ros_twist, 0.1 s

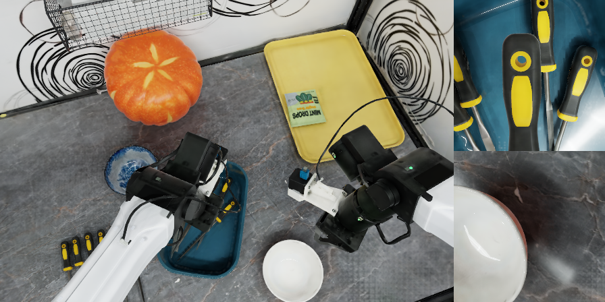R 220 -213 121, -1 31 -95, 55 -79 -26, 25. L 349 -10 88, 17 -18 -97, -73 -68 0, 5. Camera 148 -3 754, 41 -13 -90, -31 -95 0

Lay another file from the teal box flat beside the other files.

right_twist: {linear: {x: 0.000, y: 0.000, z: 0.000}, angular: {x: 0.00, y: 0.00, z: 0.00}}
right_gripper: {position: 0.026}
left_twist: {linear: {x: -0.004, y: 0.000, z: -0.005}, angular: {x: 0.00, y: 0.00, z: 0.00}}
left_gripper: {position: 0.000}
